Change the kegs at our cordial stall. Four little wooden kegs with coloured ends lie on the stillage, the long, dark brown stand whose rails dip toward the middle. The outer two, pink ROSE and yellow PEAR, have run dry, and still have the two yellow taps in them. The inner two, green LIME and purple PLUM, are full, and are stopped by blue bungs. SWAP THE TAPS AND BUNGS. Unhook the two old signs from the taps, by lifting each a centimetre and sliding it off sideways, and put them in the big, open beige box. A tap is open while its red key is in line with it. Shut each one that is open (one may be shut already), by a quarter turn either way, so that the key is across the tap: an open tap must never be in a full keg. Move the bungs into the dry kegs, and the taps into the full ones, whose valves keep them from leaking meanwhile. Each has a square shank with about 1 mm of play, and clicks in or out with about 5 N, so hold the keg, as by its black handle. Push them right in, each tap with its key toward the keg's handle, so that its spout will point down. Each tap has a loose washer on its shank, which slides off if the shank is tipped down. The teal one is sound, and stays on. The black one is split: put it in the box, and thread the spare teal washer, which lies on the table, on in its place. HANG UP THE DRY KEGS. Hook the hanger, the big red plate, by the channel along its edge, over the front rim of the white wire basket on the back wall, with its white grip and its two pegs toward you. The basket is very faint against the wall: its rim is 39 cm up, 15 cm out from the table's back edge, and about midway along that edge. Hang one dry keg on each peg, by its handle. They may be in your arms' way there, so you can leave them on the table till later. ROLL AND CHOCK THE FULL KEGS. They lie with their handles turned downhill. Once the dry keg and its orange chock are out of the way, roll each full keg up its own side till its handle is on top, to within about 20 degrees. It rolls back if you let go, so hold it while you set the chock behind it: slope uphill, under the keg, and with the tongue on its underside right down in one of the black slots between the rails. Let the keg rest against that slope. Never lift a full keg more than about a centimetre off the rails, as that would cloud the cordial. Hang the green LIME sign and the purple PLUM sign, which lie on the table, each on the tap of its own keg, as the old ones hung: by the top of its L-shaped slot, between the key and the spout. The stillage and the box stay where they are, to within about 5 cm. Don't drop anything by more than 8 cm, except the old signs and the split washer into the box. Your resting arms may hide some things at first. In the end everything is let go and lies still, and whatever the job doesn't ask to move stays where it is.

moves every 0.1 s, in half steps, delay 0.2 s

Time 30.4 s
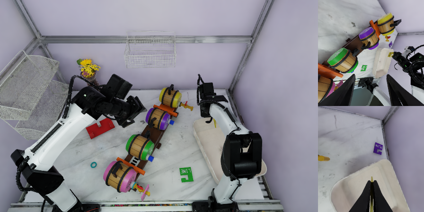C550 R576683386543578545590460484004 L483645354546582534570443542067

R518520471510492486496 L458498423460486488500
R517520469510492486496 L460506423458488488500
R515498487511494490496 L456514418454486488500
R510478505515496493496 L454518410449484485500
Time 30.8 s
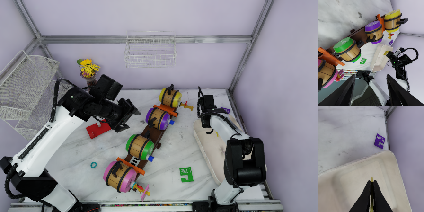C550 R578693379544578545589456489004 L478642348550582528563443553067

R506462517516498497496 L451524402446482482500
R502464514514500498496 L452526398445482480500
R502468506510502499496 L454532397444482478500
R501470504510502499496 L457536400444482478500
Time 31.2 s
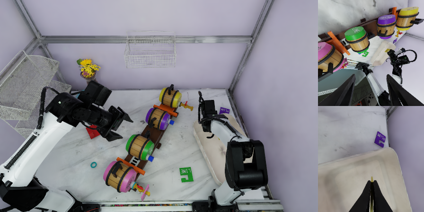C550 R580695378545576547588453491004 L471645338555582516553451569067

R501472504508502499496 L473526425456488483500
R501480504506502498496 L477530430458490482500
R501492504 L480534433461490483500
R499496504 L476540432461490485500
